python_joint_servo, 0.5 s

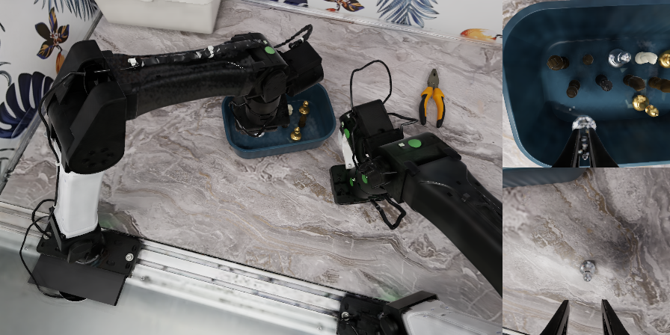R joints 34 76 51 -52 3 12, 220 -169 94, 20 8 -98, 37 -93 0, 31. L joints -46 118 97 -64 -11 -67, 318 32 86, 19 8 -98, 37 -93 0, 11. Camera -49 -50 722, 39 11 -92, 25 -97 -1
right.servo_j([0.590, 1.325, 0.890, -0.909, 0.050, 0.204])
right.gripper.move(0.031)
left.servo_j([-0.807, 2.063, 1.694, -1.111, -0.199, -1.170])
left.gripper.move(0.011)

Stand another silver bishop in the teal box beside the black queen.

right.servo_j([0.582, 1.326, 0.836, -0.846, 0.048, 0.195])
right.gripper.move(0.032)
left.servo_j([-0.818, 2.096, 1.705, -1.095, -0.231, -1.232])
left.gripper.move(0.000)
